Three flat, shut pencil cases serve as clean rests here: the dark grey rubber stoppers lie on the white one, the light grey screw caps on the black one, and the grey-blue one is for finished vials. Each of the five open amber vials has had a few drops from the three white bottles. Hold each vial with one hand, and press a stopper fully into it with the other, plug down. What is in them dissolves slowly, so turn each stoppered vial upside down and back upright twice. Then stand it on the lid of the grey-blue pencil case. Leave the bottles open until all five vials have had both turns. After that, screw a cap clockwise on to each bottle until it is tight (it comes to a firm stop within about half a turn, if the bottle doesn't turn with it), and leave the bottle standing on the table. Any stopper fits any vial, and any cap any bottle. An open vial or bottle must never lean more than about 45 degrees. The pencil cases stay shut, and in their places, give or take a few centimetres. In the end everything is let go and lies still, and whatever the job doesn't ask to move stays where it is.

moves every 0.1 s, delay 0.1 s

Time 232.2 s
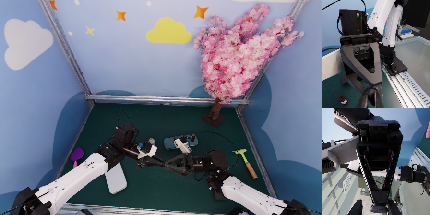C547 R503645311401489492488598513032 L505647313594517469467508406010

hold
hold
R501502501
R501502500
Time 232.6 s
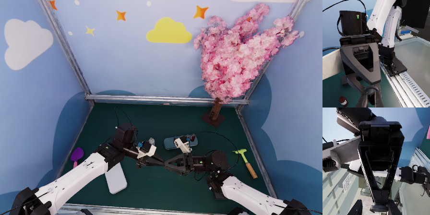C547 R503645311401489493488598513032 L505646313593517469467508406010

R501502500
hold
hold
hold
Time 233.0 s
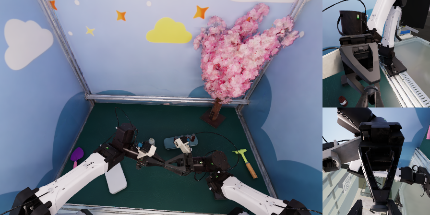C547 R503645312401489493488598513032 L505647313593517468467508406010

R502502500499501499500
R503503500
R505504500
R505505500499502499500
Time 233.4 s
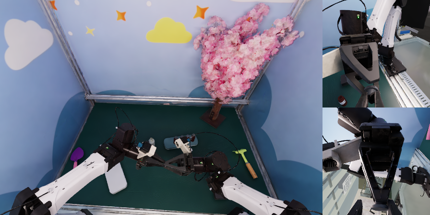C547 R504645312401489494488598513032 L505647313593517468467507406010

R504504500
R502503499
R501503499
R500503499
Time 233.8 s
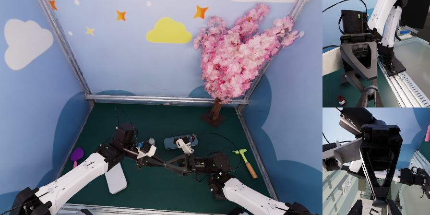C547 R505645312401488496488598514032 L505647313593517468467507406010

R500503499
R500503499
R500503499
R500503499
R500503499
R500503499
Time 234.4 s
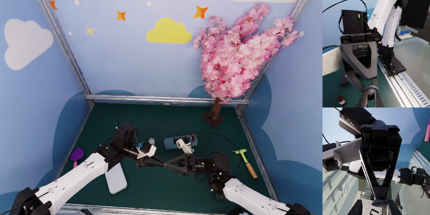C547 R505646312401489496488598513032 L505647313593517468467507406010

hold
hold
hold
hold
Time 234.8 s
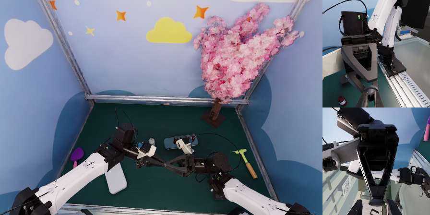C547 R505646312401489496489599513032 L505647313593517468467507406010

R500500499500499500468
R500500499500499500468
R500499500501499501484
R500499500501500501483
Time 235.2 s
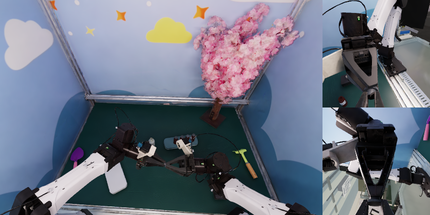C547 R505647312401490496489599512017 L505647313593516468467508406010

R500498500501500501483
hold
hold
hold
hold
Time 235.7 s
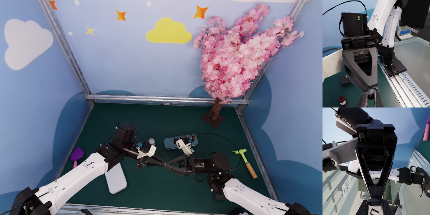C547 R505647312401489496489599512017 L505647313593517468467508406010

hold
hold
L500501500500500500536
L500500500500500500536
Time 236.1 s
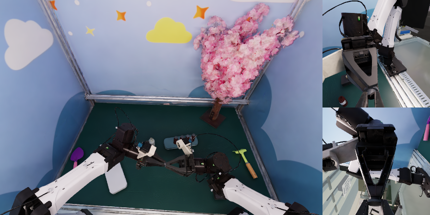C547 R505647312401489496489599513017 L505647313593517468467508406015

L500500500500500500526
hold
R500503501
R500503501
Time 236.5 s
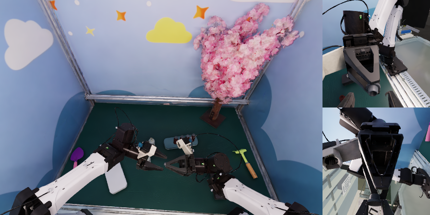C547 R505646311401488495488598515017 L505647313594517469467508406045

R500503501
R504504502497501498490
R509505503496501498490
R508507513494504496490 L486499504
R504509520491506494490 L472499510
R500510523490506494490 L466497511500501500500
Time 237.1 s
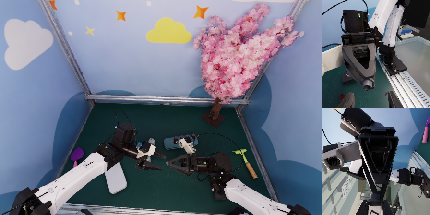C547 R507647314401490499490599512017 L503647315594518471469507405045

R497510532489509492490 L478510511500502502500
R495512541488512491490 L491527509498503505500
R495512539490512491490 L498530506497503505500
R497515536490512491490 L506531510499501505500
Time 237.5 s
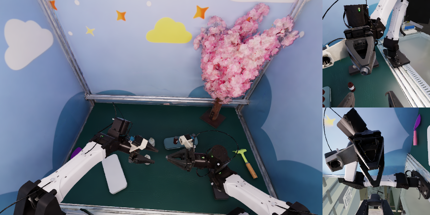C547 R507650322400497506497600500017 L496650321594521472470507405045

R499517534491512490490 L511530515502499505500
R499517535491512490490 L516535520503498506500
R500513529493510492490 L515532516501498505500
R501514527493509491490 L517535516500496506500
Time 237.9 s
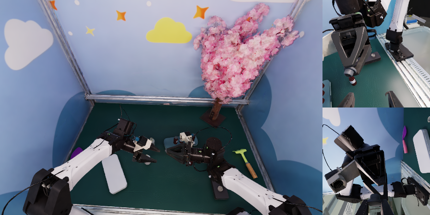C547 R507655332402508517506599488017 L499660327593526473471506405045

R503516527493509490490 L519535517501494505500
R503517530492510489490 L523539520501493505500
R503515524494508490490 L519533518500494504500
R505518522493508489490 L521532519501492503500
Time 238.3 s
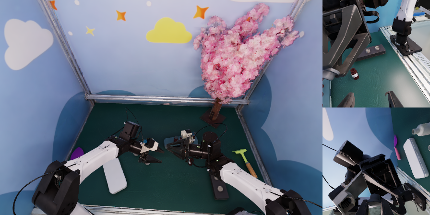C547 R507659338404516522512597479017 L504669330593530477474505403045

R506519521493508489490 L523531520502490502500
R507521524492509488490 L527536520501489501500
R506517519494507490490 L522529518501491501500
R508519519493507488490 L523526519501488498500
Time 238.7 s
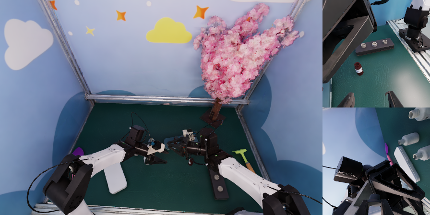C547 R509664344408527528519593470017 L510680334593533484482504402045

R511522519492507486490 L526525519501485495500
R511522519492507486490 L528526516501484494500
R516528518489508483490 L528524514499482490500
R519532516487508480490 L527516514500480486500
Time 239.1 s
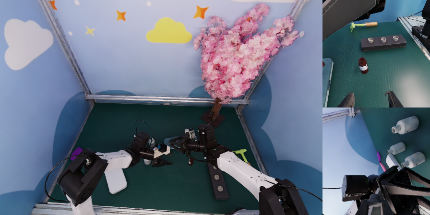C547 R512669349413540530526588460017 L517690337594532494493502400045

R523534514485507478490 L525514512500481484500
R526536510483507476490 L523514510501484483500
R530537503482505476490 L527511511502488486500
R532537498481504475490 L531509512503491489500
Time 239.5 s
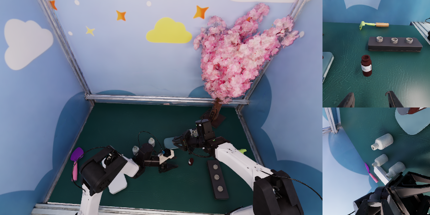C547 R517677354425559529537575446017 L524701338597524507508497400045

R534534492481502475490 L538505513504494492500
R535532488480501475490 L542504514505496493500
R537527483479500475490 L529502510504496495500
R539525479478499475490 L515502506502497497500
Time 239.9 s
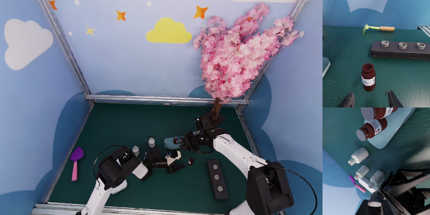C547 R526685354440577520549555432017 L535705340598518511512498401045

R540520475477497476490 L504500503501497498500
R540517471477496477490 L503498503501498498500
R531512474482496482490 L503498502501498498500
R527510473483495484490 L503498502501498498500
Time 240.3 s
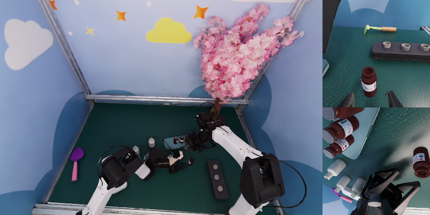C547 R535689351456590504557532425017 L537706341598518513513499401045

R525509474483495485490 L503499501
R524508477484496486490 L502500500
R519511480487497489490 L502501499
R513511482489497492490
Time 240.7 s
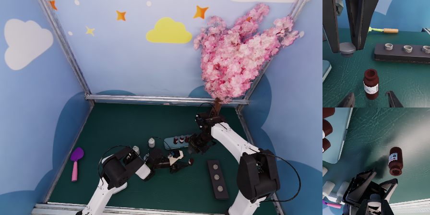C547 R541691346466594491563515424017 L537705341598516514515499401045

R509512486491497494490
R507513487492498495490
R506513487493498495490
R505514487493498495490
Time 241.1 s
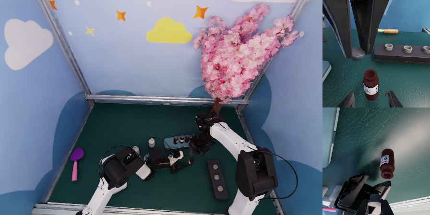C547 R542693345468594488564512424017 L538705341598516514515499401045

R505514488493498495490
R505512490494499496490
R505509490495499496490
R504507490495499497490
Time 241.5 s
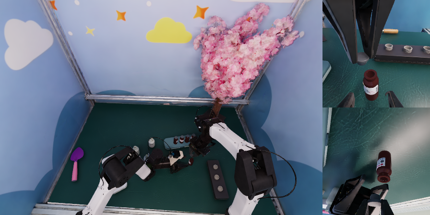C547 R542695344469594486564509424017 L538705341598516514515499401045

R504506491495499497490
R504505491495499497490
R504505491495499497490
R503504492496499497490
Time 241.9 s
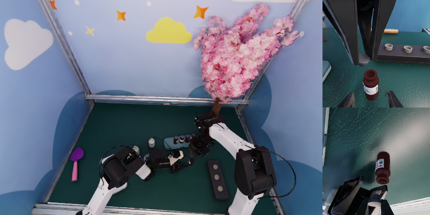C547 R542696343470594485564508423017 L538705341598516514515499401045

R502502493497499498490
R501501495
R500500497
hold
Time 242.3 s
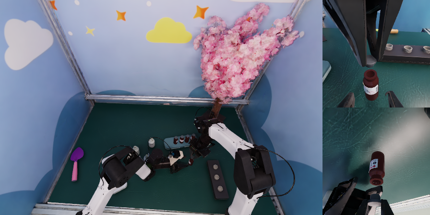C547 R543697342472594482564505424017 L538705341598516514515499401045

hold
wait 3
R500503501499500500490 L505504501
R500506502 L510507503
R500508502498500499490 L513508504
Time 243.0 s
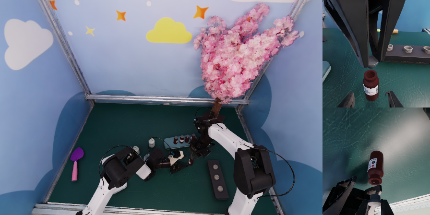C547 R543697341473594481565504424017 L539706341598516514514499401045

R500506502498500500490 L510508503
R500503503 L508506503
R500500503 L507505504
R500498503 L507505504
